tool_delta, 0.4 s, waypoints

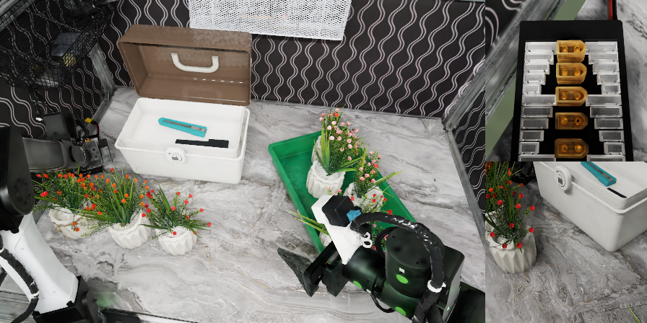R 104 477 223, -65 37 66, 71 0 70, 100. L -439 684 551, -24 76 60, 93 1 36, 94. Camera 720, 0 79 62, 100 0 0

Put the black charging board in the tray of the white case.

R500500500500500500501 L502502516498501500500
